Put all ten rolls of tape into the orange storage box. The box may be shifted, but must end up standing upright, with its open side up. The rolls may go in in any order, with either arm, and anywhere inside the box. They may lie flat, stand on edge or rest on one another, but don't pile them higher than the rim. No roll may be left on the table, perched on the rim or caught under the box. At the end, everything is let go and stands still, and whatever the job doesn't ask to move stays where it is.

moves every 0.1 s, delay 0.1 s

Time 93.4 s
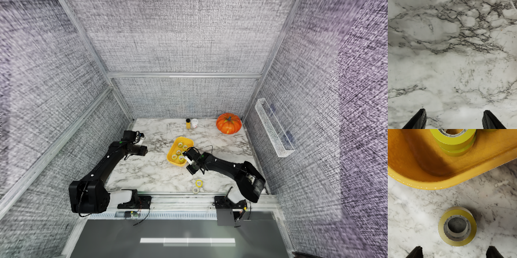C550 R499710337475594523571501570057 L410691361505591542599500487056

R502505501500502498500
R502505500
R501505499
R501504499
R501504499
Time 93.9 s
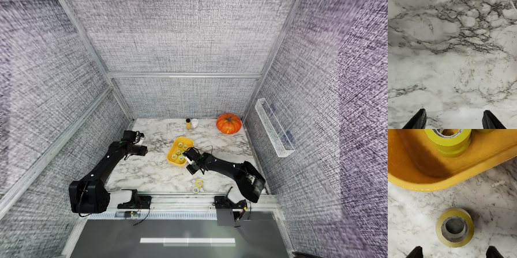C550 R499710338477594524573500569057 L410691361505591542599500487056

R501503500
hold
hold
hold
hold
R497513503500500500513
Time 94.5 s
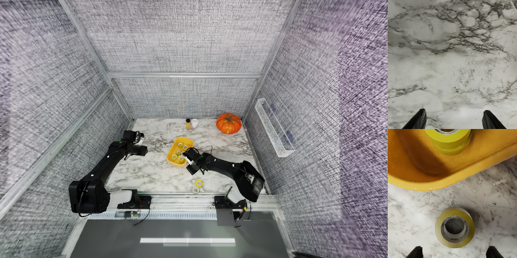C550 R500711338477594524573500569057 L410691361505591542599500487056

R495525505500500500513
R495531505500500500507
R496527504
R494514506502500503500
R493507506502500503500
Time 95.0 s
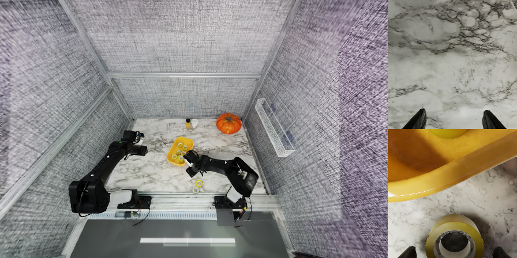C550 R500721338480596522573499569069 L410691361505591542599500487056

R494502505502500503500
R496500503
R498500502
R498499501
hold
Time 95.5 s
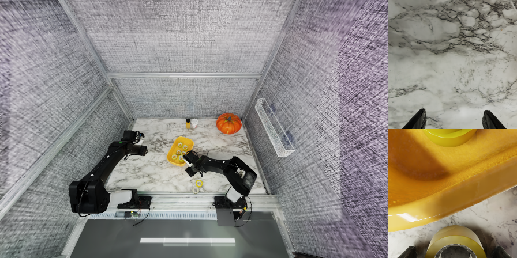C550 R498722339478595524573500569069 L410691361505591542599500487056

hold
hold
R500500500500500500466
R500500500500500500466
R500500500500500500482
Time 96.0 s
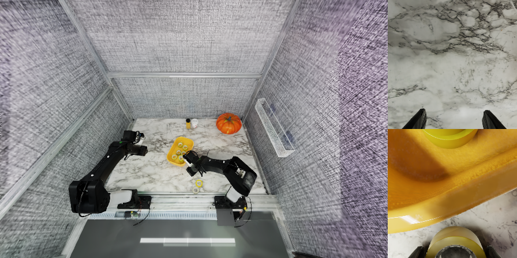C550 R498722339478595524573500569051 L410691361505591542599500487056

R500500500500500500488
R500500500500500500488
R500500500500500500488
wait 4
R499481501501500501490
R498463502502500503490
R497446502502500503490
R495435504503500504490
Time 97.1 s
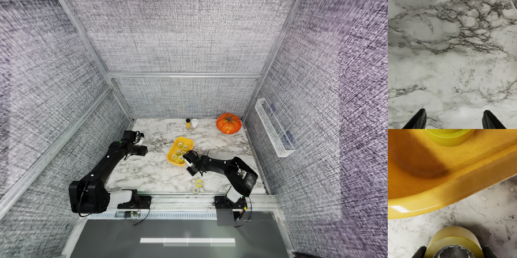C550 R498719339478595524573500569048 L410691361505591542599500487056

R486435509
R480442513
R465465523497500497490
R455489530496500495490
R454511529495500493490
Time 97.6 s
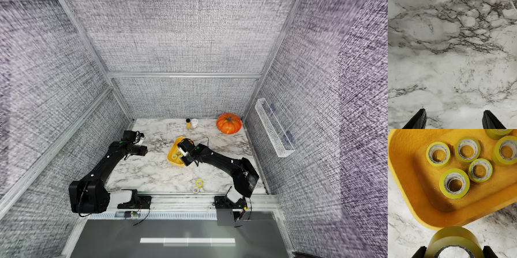C550 R486696348472592528573501569048 L410691361505591542599500487056

R457516527496500494490
R463512524498500497490
R467509523499501498490
R473510518
R477513515
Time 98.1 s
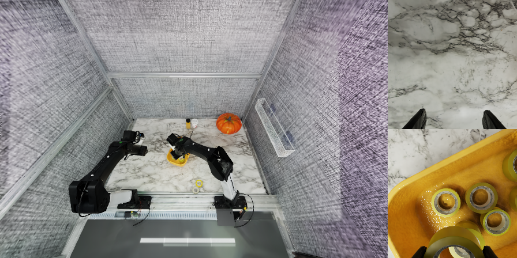C550 R469704360477594523573501569048 L410691361505591542599500487056

R483518510
R485521508
R489520506
R489517506
R491507505503500502490
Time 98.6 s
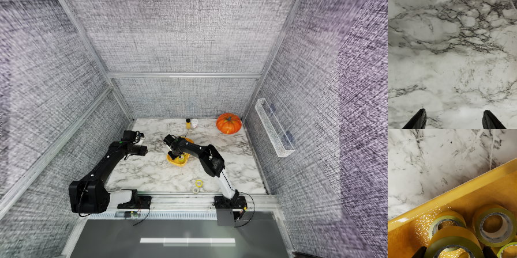C550 R465714364480596521573500568048 L410691361505591542599500487056

R493502504503500502490
R496501501
R498502500
R499502499
hold
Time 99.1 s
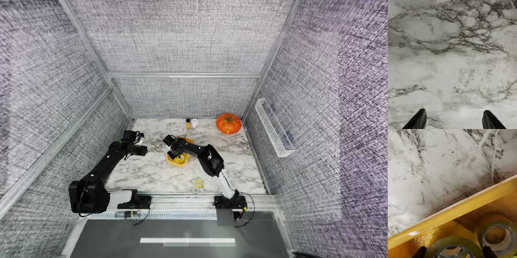C550 R463715365478595523573501568048 L410691361505591542599500487056

hold
hold
hold
hold
hold
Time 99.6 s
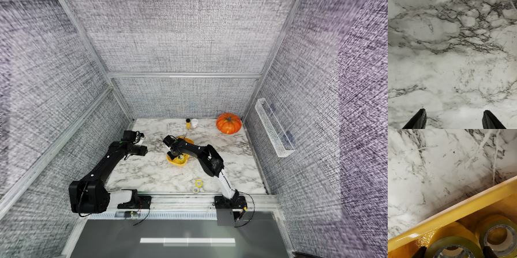C550 R463715365478595524573500569048 L410691361505591542599500487056

R500500500500500500514
R500500500500500500509
R500500500500500500506
hold
hold
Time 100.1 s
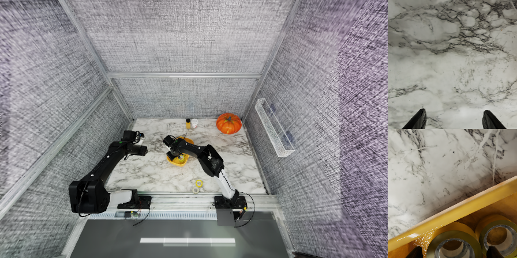C550 R463715365478595524573500568057 L410691361505591542599500487056

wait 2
R503481497501500501500
R506461494502500503500
R515445484502506503500
R523431475502511504500
R535438462502520503500
R545455453500527501500
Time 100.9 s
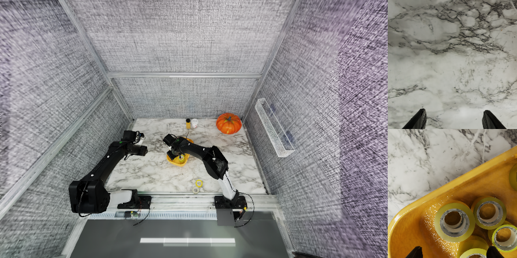C550 R466703360477594527577500564057 L410691361505591542599500487056

R553482448498533499500
R554498450497537498500
R554507453498539499500
R552508457500540500500
R552509456502540500500
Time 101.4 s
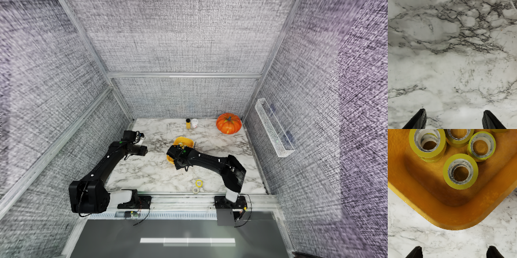C550 R485700338491595530595499533057 L410691361505591542599500487056

R552510456503540501500
R551511457503536501500
R550512460503533501500
R542510469503524501500
R535510475503516501500
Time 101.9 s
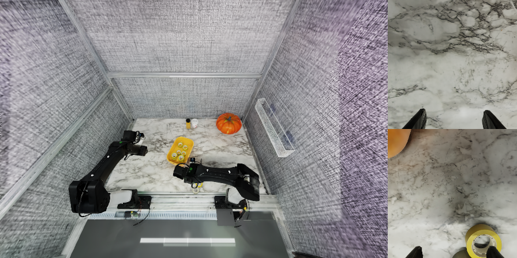C550 R502708318504595531600498494057 L410691361505591542599500487056

R525509485503510501500
R517509491503507501500
R509503498503505502500
R504499501503503502500
R502494503503502501500
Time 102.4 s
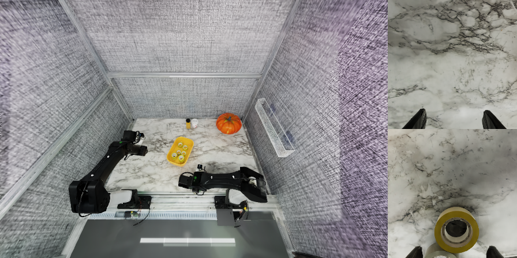C550 R510714311507595530599498484057 L410691361505591542599500487056

R502494503503501501500
R504494503
R504494503
R504495502
R505497501
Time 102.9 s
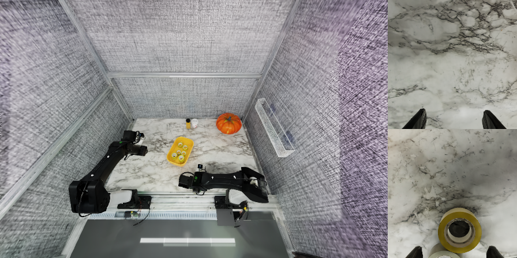C550 R510713312505595532598501482057 L410691361505591542599500487056

R505499500
R504499500
R503500500
hold
hold
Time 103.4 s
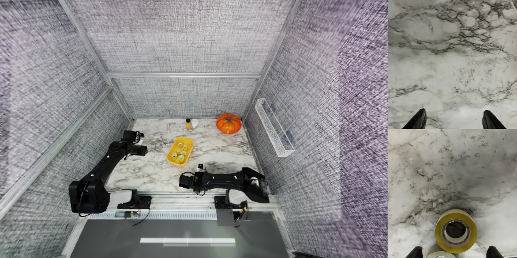C550 R511713312506594533598499482057 L410691361505591542599500487056

hold
hold
R501511503500500500512
R501521506500500500512
R499525505500499500507
R495524505
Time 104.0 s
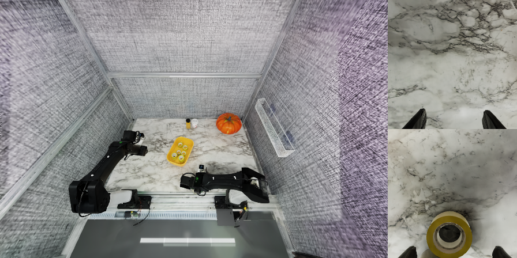C550 R513716312508594533598498482068 L410691361505591542599500487056

R492518504
R491514504
R492509504
R493506503
R495504502
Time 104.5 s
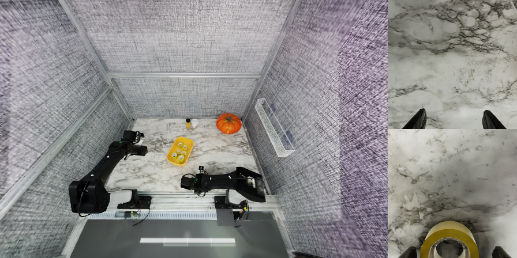C550 R512721312507594533598499483068 L410691361505591542599500487056

R497504502
R497504502
R497504502
R498503501
R498502501
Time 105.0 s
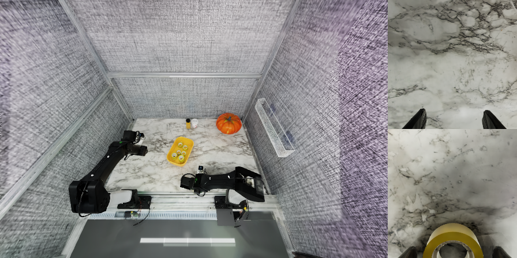C550 R512722313507594533599499483068 L410691361505591542599500487056

hold
hold
hold
hold
hold
R500500500500500500466
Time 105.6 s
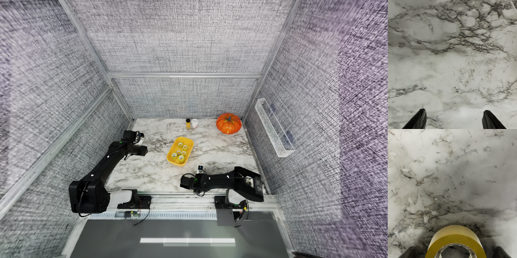C550 R511722313506594533599499483068 L410691361505591542599500487056

R500500499500500500466
R500500500500500500482
R500500500500500500488
R500500499500500500487
R500500500500500500487
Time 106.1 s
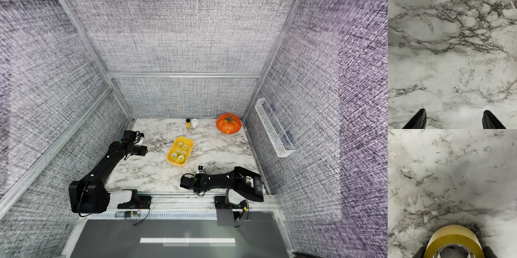C550 R511722313506594533599499483048 L410691361505591542599500487056

R500500500
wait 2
R500499499
R498488505
R495477511
R487464524500497500490
R480456534500494501490
R475456547500487500490
R474461553499482498490
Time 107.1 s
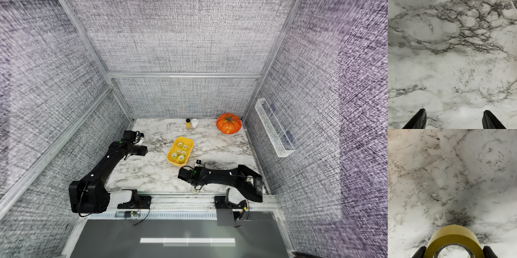C550 R507712322504594535599502483048 L410691361505591542599500487056

R471469558498477497490
R467472560497473497490
R465477560497472498490
R463480558498472499490
R466489550498474500490
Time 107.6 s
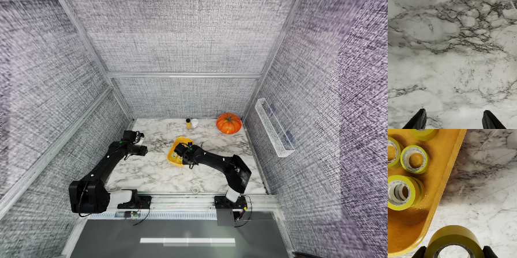C550 R496700349500594535600499504048 L410691361505591542599500487056

R469496544498477500490
R473504536498481500490
R475509532498484501490
R477514527498487502490
R478517526499489503490
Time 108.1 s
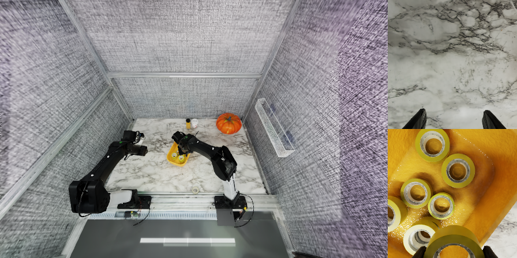C550 R487703367496595531597496525048 L410691361505591542599500487056

R479521524501492504490
R479524523502494505490
R480521520502496506490
R481517517502497506490
R484507513502498507490
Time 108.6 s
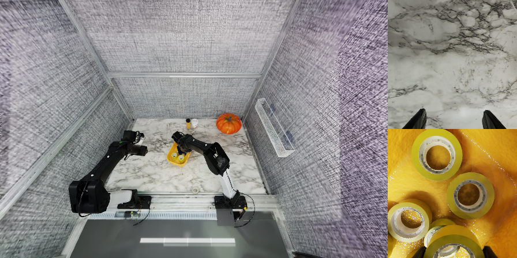C550 R484714373496596529595495532048 L410691361505591542599500487056

R486499510503498507490
R487494508502498506490
R489495506502498505490
R491496505501499505490
R490496505501499505490
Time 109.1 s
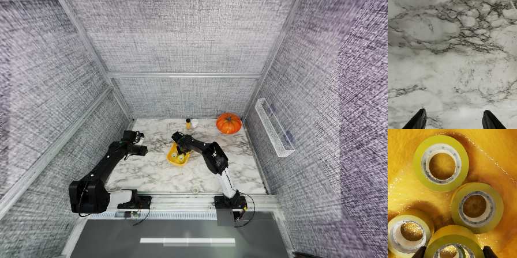C550 R482716375494595530594496533048 L410691361505591542599500487056

R492496505501499504490
R494496504501499503490
R496497503
R498499501
R499499501
